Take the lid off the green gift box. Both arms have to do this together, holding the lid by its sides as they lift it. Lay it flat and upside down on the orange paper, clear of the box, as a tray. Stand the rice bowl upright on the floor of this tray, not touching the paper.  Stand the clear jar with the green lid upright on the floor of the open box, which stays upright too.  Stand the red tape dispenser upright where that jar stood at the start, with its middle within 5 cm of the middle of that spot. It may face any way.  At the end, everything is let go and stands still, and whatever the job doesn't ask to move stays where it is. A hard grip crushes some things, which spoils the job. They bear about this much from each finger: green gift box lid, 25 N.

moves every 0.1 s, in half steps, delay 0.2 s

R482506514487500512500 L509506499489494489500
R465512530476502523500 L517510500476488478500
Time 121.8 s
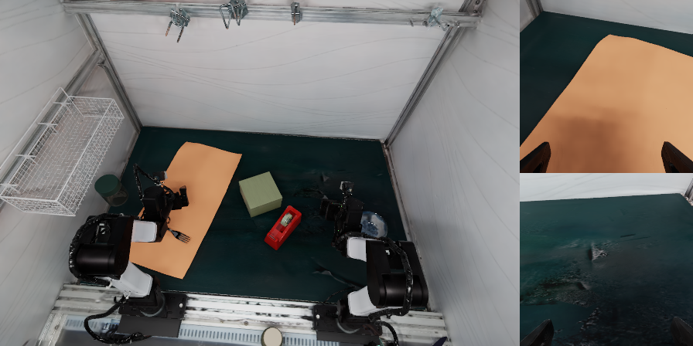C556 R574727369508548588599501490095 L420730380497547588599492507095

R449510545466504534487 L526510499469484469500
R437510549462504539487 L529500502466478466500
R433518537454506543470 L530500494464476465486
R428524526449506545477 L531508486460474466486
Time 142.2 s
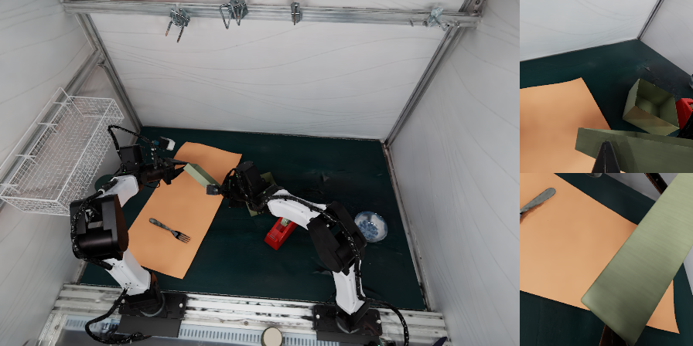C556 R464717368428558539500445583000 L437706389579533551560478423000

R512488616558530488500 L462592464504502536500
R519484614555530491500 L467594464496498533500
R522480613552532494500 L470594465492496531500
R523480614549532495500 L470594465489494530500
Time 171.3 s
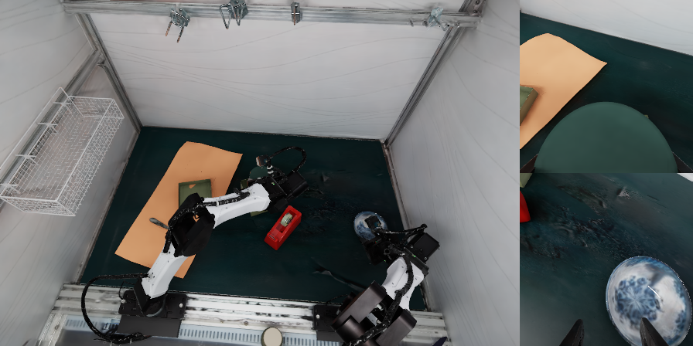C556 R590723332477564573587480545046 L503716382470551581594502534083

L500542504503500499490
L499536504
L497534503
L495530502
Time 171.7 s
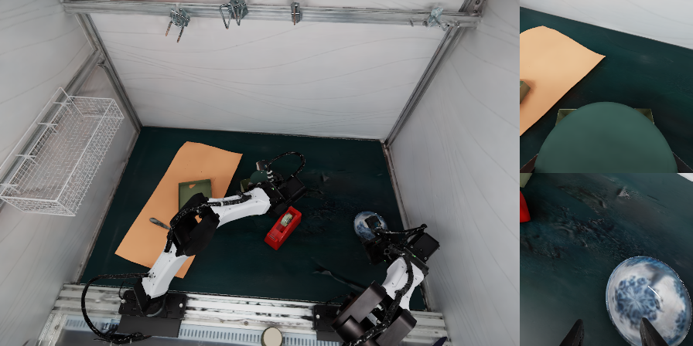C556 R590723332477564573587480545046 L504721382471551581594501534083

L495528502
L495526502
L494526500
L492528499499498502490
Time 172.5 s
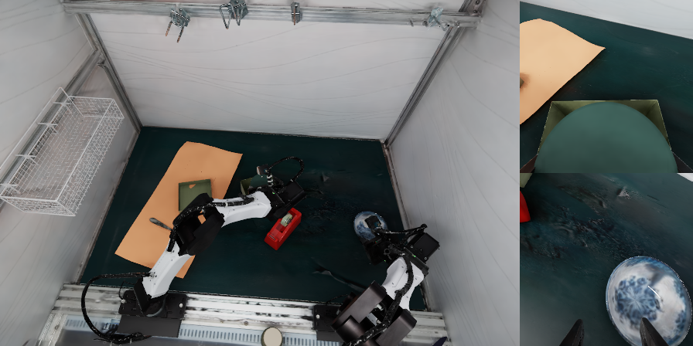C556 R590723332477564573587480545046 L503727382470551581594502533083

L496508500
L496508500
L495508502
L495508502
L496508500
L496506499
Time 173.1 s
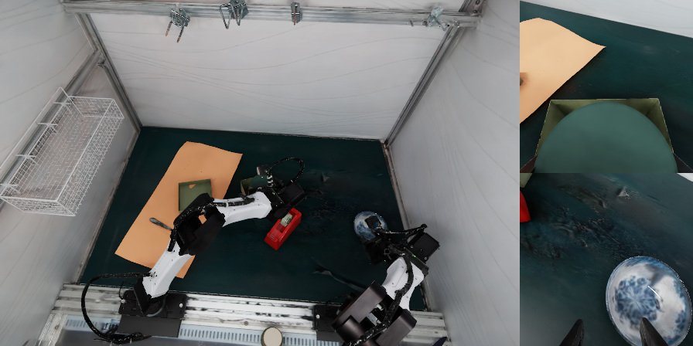C556 R590723332477564573587480545046 L504727382470551581594502533083

L498506499
L498508499
L498508499
L498508499
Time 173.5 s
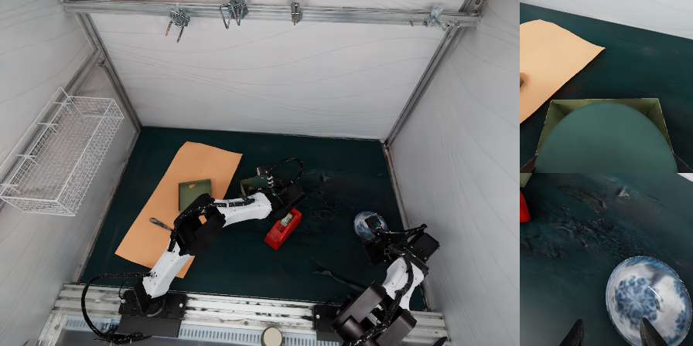C556 R590723332477564573587480545046 L504727382470550582594502533083

L498508499
L498508499
L498508499498500499514
L498508499498500499513
L498508499498500499512
hold
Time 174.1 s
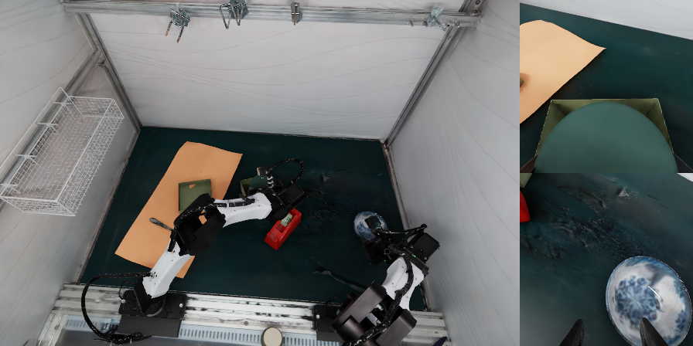C556 R590723332477564573587480545046 L503728382470550582594502533094

L499496502
L499494502
L501482485499500504500
L501472468498500506500
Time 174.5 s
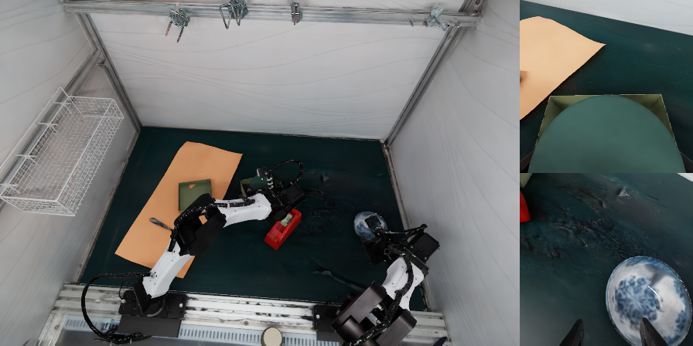C556 R590723332477564573587480545046 L503729382470550581594502533094

L506456455497500507500
L513436447
L524412443502500501500
L524398443505500498500
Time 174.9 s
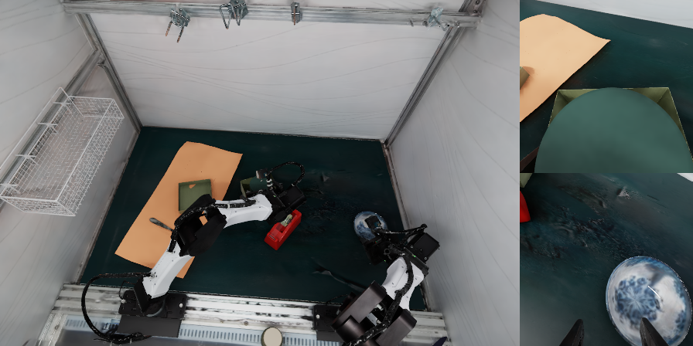C556 R590723332477564573587480545046 L503728378468552579594505534094

L524394443504506500500
L522396442501512503500
L526416448499526504500
L535434453497536501500
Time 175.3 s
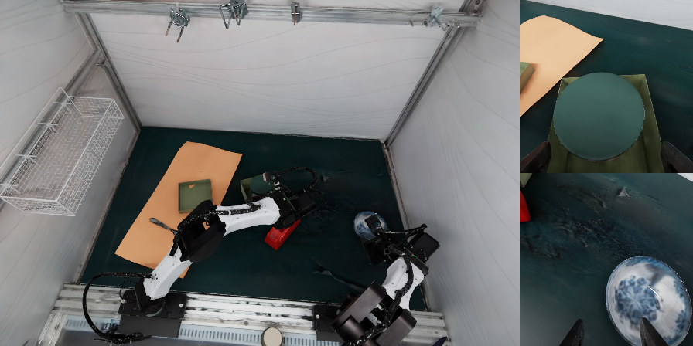C556 R590723332477564573587480545046 L509721369471553580595506531094

L531454452495546507500
L530470449491552512500
L531476446491556514500
L535472442491558512500
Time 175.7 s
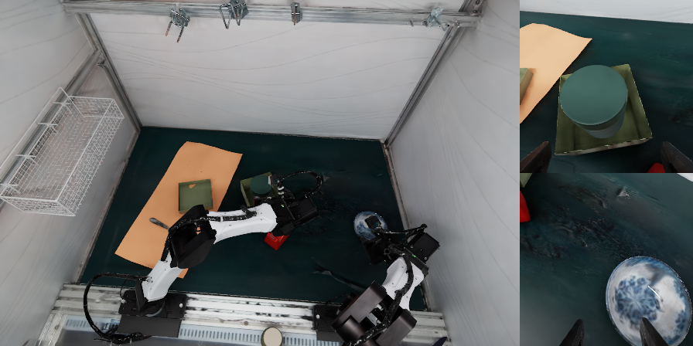C556 R590723332477564573587480545046 L512718361484556581599513510094

L533468440493558508500
L535468436493560508500
L535474434495560509500
L537482431495560509500
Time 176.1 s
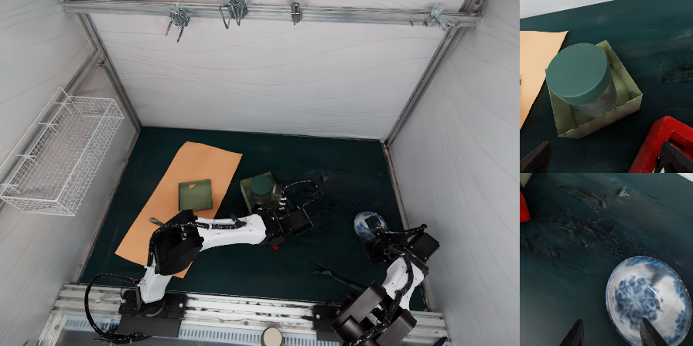C556 R590723332477564573587480545046 L513719353498561579597520487094

L535488434495556507500
L535488442496550505500
L533484453497542501500
L530476466501532498500
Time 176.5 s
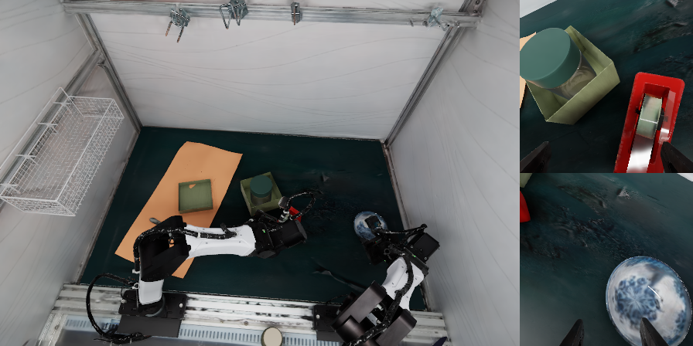C556 R590723332477564573587480545046 L515723343514566573587527459094

L526476471501528496500
L523474474501524496500
L520476475503522499500
L521474478503520497500
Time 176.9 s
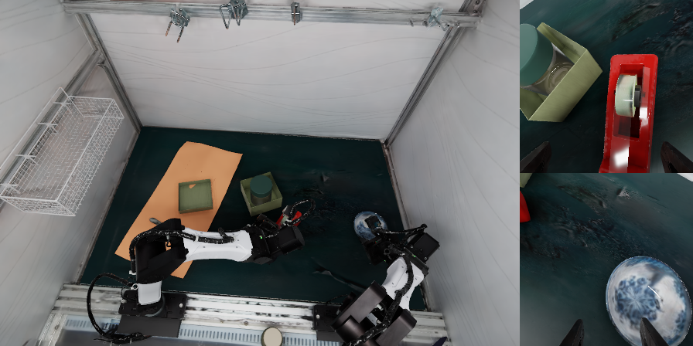C556 R590723332477564573587480545046 L517725339519569570581529449094

L519474477503520497500
L517476477503520497500
L517476478501518496500
L517470483502514494500
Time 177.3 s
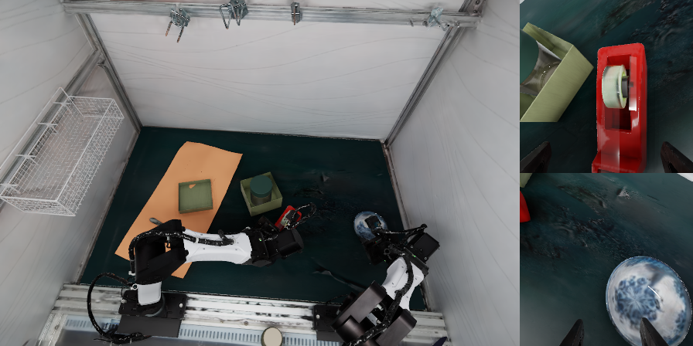C556 R590723332477564573587480545046 L517727337521570568577532444094

L518464487504510491500
L517462489504508491500
L516462491504508491500
L516462491504508491500
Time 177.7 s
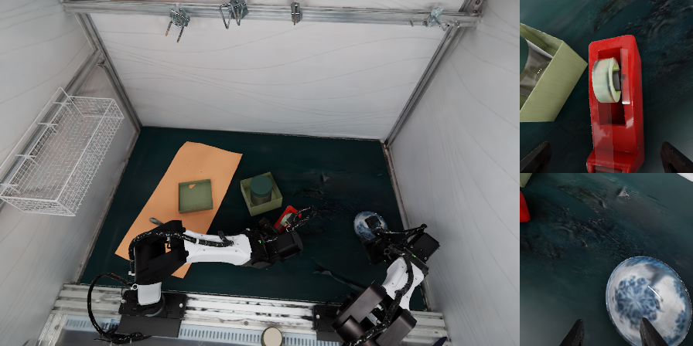C556 R590723332477564573587480545046 L518728336522571567574532441094

L514462492504506489500
L513466494504506491500
L510480497503504493500
L504496500
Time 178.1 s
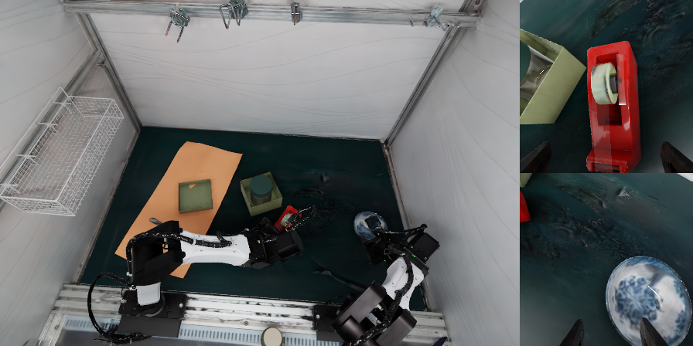C556 R590723332477564573587480545046 L519723335527569568574530440094

L501506498
L498506499
L498504499
hold
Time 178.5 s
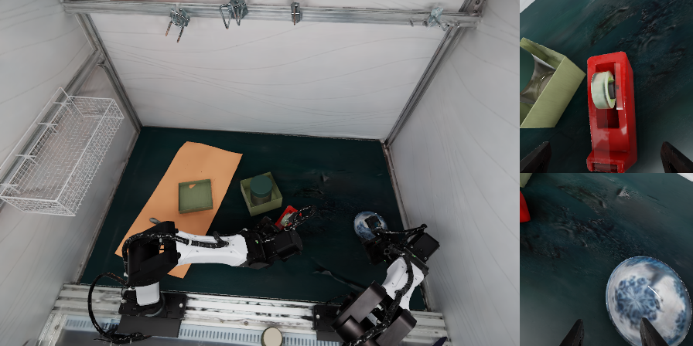C556 R590723332477564573587480545046 L520723335528568568574530439094

hold
R502514518504502495500 L514518518505500504500
R501528537508502490500 L529536537509502505500
R501528532505504491500 L527536536509500505500
R500534528502506494500 L525544541507500505500
R507530526503506497500 L520532548
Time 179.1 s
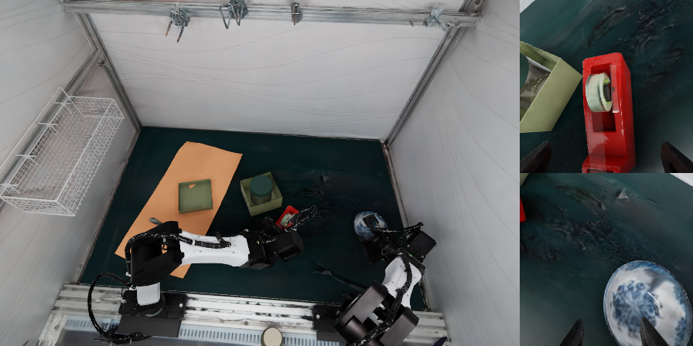C556 R589726335477564574586478546046 L522728336528568568571532438094

R502536524 L523528552505496498500
R499536521499506502500 L521530546
R497526518 L520528537
R500520517 L520520533
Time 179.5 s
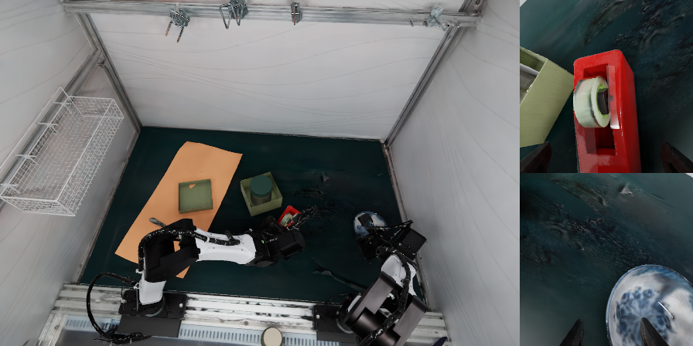C556 R588732338477564574586479546046 L523733341527567569571535439094

R501518513 L516518532
R503514510 L515514527
R500514506500504500500 L514514525500498500500
R499516504497502501500 L512516524
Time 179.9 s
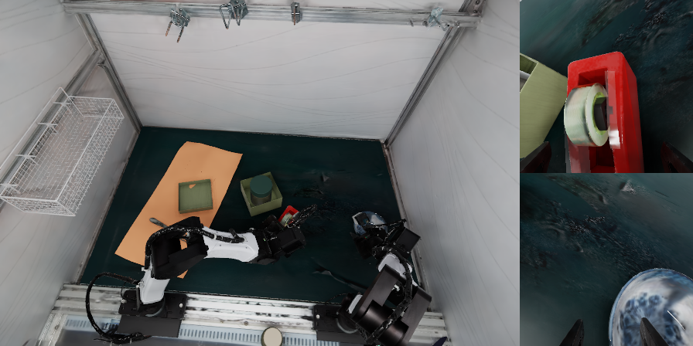C556 R588734340478563574587478545046 L524736343527567569571535439094

R495522502 L512518526
R493522502497502503500 L507520526
R496516500 L506516524
R498510499 L507510520
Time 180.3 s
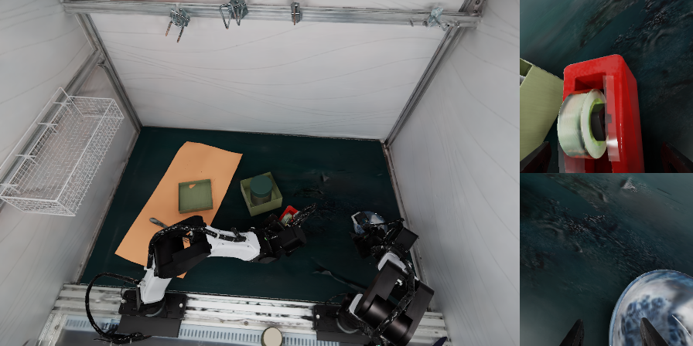C556 R587736341477564573587480545046 L525737345527567569571535438094

R498506499 L508506518
R499506497 L507506515
R497506497 L507508515
R497506497 L507508515
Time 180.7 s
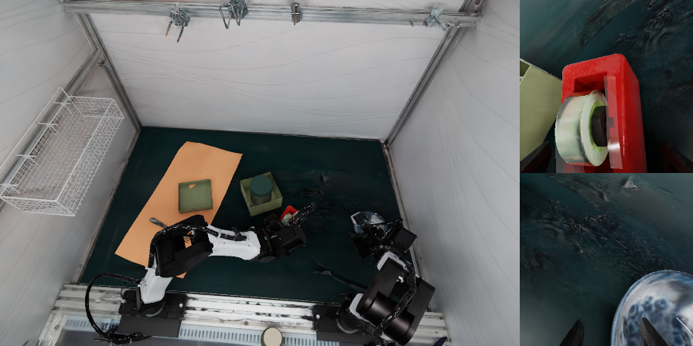C556 R587736341477564574587480545046 L525738345527567569571535438094

R499506497 L506506513
L503504510
L502502507
L500504506
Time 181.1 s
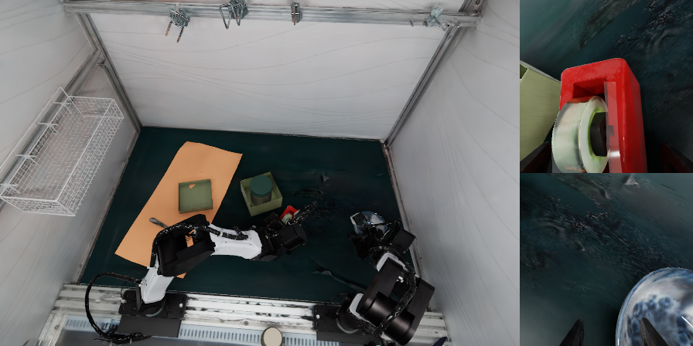C556 R587737341477564573587480544046 L526738346527567569571535439094

L497504503
L497504503
L497504503
L497504503
L497504503
L497504503
L497504503
L497504501
L497504503
R498500499498500499460 L497504503499498502460
R498500499498500499460 L497504501499498502460
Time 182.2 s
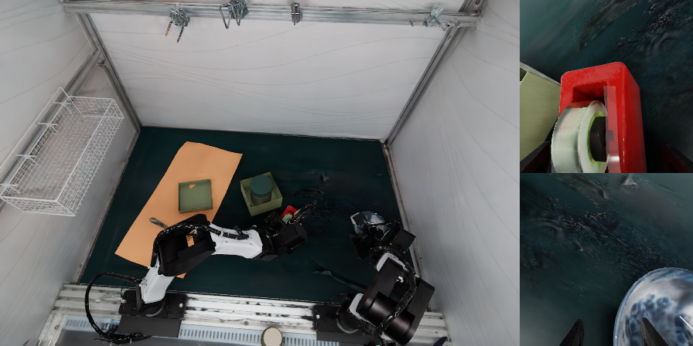C556 R587737341478564574588480544046 L526738347527567569571535439094

R498500499500500500475 L494502504501498503460
R498500499500500500493 L494506498499500504460
R498500499500500500493 L494506498499500504460
R498500499500500500493 L495506496499500504460
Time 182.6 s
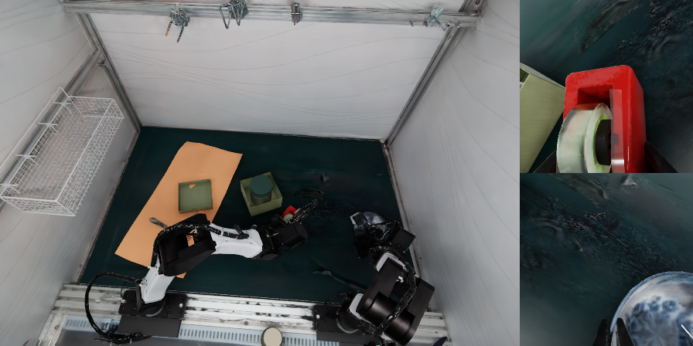C556 R587737341478564574587480544008 L527738347527566570572534439064

L494506498
L494506498
L494506498
L495506496
L494506498
L494506498
L494506498
L495506496
L494506498
L494506498
L494506498
L495506496
L494506498
L491486496498500506490
L487466495496500509490
L478438490496502509490
L470412482498502510490
L467404481502502507490
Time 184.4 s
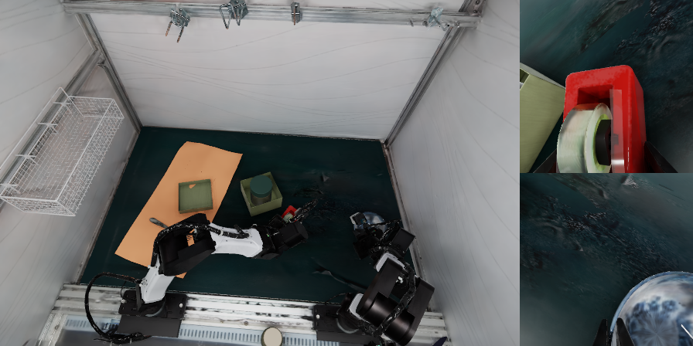C556 R587737341478564574588479544008 L526737347526569568571534438064

L454384474504498506490
L453366472510496497490
L451350471512492492490
L467364479514492486490
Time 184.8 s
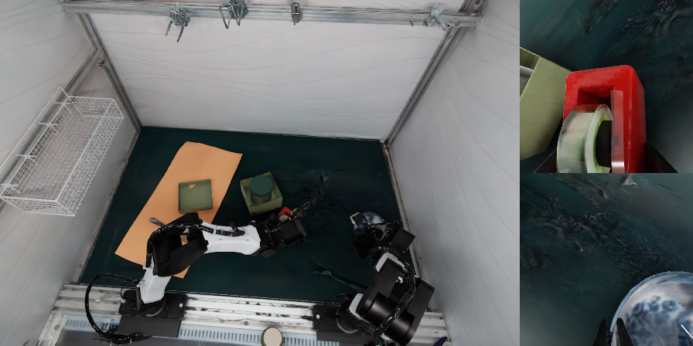C556 R587737341478564574588479544008 L519734345519574564567538436064

L483390489516492485490
L471398485517488489490
L455390479518484492490
L437368474521480491490
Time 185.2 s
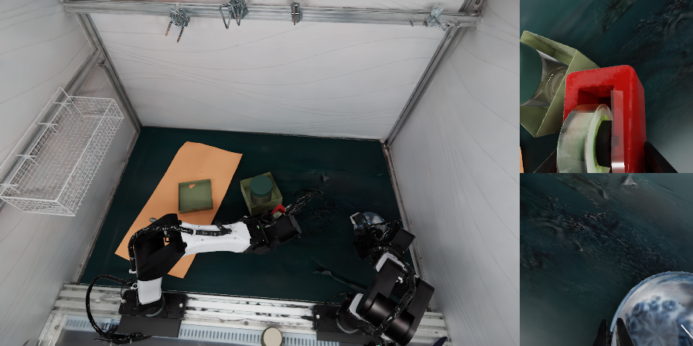C556 R587737341478564574588479544008 L514726342516575563569537438064

L449368481522482487490
R497488497497500503493 L442368489524474488490
R495474492494500504493 L433376492522468491490
R495464492493500506493 L424374491522466493490
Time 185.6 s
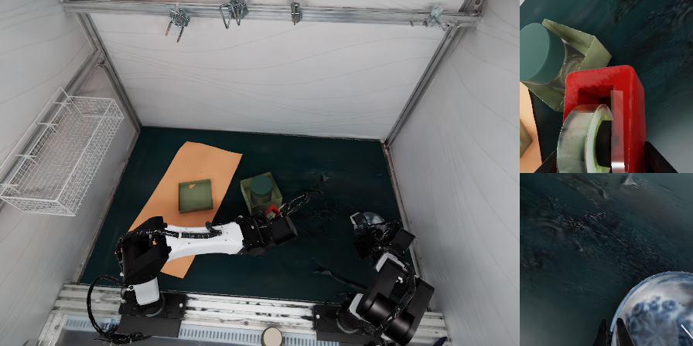C556 R587737341478564573588480544008 L508718339513575565573537442064

R478436509496498499493 L420354502523458490490
R486438520502498494493 L440362507527466485490
R472416534509498488493 L432358515527458485490
R469420537509500488493 L426376521526458486490
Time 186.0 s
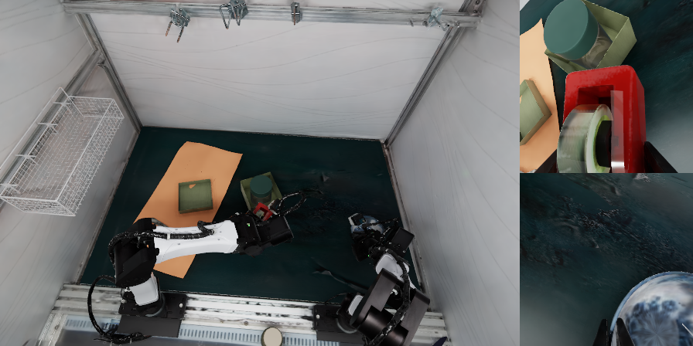C556 R581733338473568569587486547008 L499711338501575566580539454064

R457418541509498488493 L419384527525454490490
R455418545511498489493 L416392537526454493490
R457422546512500492493 L412400540527456495490
R455420545514500492493 L414410542527458495490
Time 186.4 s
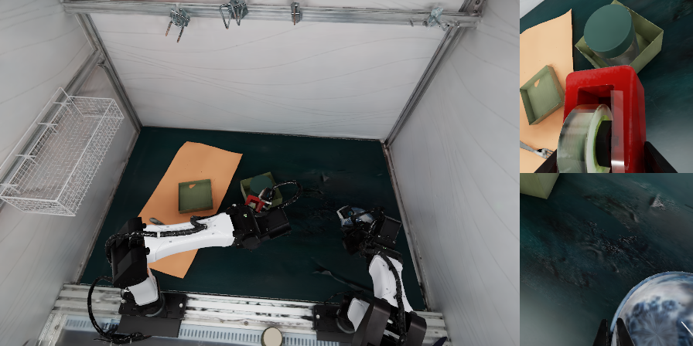C556 R570725341471569566584485553008 L492704341491575566589536470064

R452416548515500493493 L414418542527460497490
R474424546518504492493 L431424530526470499490
R472422547520504493493 L430426531525472501490
R465422549519502494493 L425430536525472503490
